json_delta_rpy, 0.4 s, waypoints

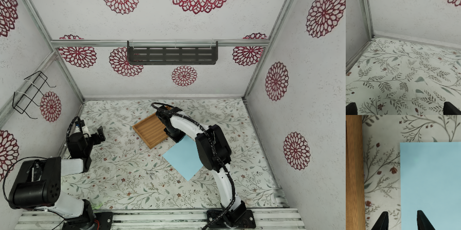R 385 -84 63, 20 -16 -97, -72 -69 -3, 33. L 399 363 121, 94 15 -29, 18 -98 9, 92. Camera -134 -55 875, 64 -1 -77, -1 -100 0

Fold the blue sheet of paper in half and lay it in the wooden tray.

{"right": {"position": {"x": -13.0, "y": 3.2, "z": -35.8}, "rotation": {"roll": -1.7, "pitch": 2.0, "yaw": 0.1}}, "left": {"position": {"x": 0.1, "y": 0.0, "z": 0.2}}}
